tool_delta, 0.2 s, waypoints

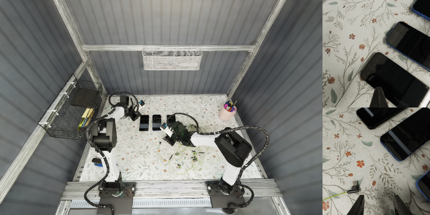R 28 847 427, -59 71 39, 57 2 82, 40. L -168 813 591, 48 78 40, 61 3 -79, 0. Camera 894, 0 77 63, 100 1 0

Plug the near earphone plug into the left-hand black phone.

R503467501517510481501 L497511503480502518500
